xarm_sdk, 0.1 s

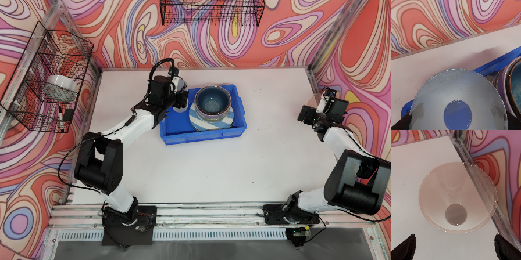R 379 -444 119, 70 -26 -66, -34 -94 1, 89. L 465 123 175, 80 -30 -52, -36 -93 0, 80. Camera -113 47 896, 48 1 -88, -1 -100 -1
right.set_servo_cartesian([378.6, -444.2, 118.5, 179.5, -48.3, -19.4])
right.set_gripper_position(842)
left.set_servo_cartesian([465.4, 123.2, 175.3, -179.8, -58.6, -21.0])
left.set_gripper_position(752)

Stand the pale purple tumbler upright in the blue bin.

right.set_servo_cartesian([405.5, -456.6, 133.9, 179.5, -53.1, -19.4])
right.set_gripper_position(850)
left.set_servo_cartesian([470.5, 122.9, 146.5, -179.4, -60.1, -21.4])
left.set_gripper_position(523)
